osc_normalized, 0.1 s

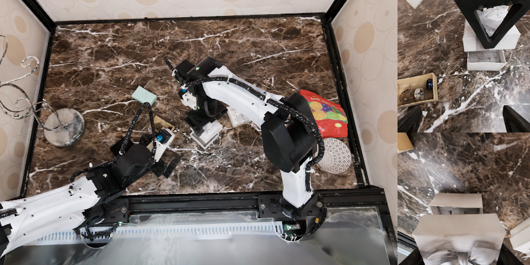R 256 -49 78, -21 0 -98, 65 -74 -14, 76. L 189 72 69, 55 -56 -61, -71 -70 1, 94. Camera 4 -27 811, 30 0 -95, -3 -100 -1

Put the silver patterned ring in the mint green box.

[0.004, 0.015, -0.011, 0.000, 0.000, 0.000, -0.54, 0.000, 0.000, 0.000, 0.000, 0.000, 0.000, -0.98]
